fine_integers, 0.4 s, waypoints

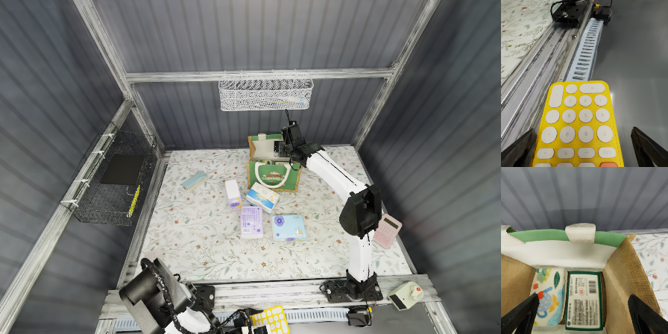R 538 -121 234, 76 -5 -64, -7 -100 -1, 90. L -100 33 31, 21 -84 -50, -97 -22 -5, 90. Camera -101 66 903, 62 -1 -78, -4 -100 -1
53790,-12102,23404,28279,-1027,13183,8953,-9979,3328,3136,17745,-14637,10781,8995

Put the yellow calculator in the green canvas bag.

53790,-12102,23404,28278,-1024,13183,9016,-9363,3509,2196,17719,-15281,11695,9020
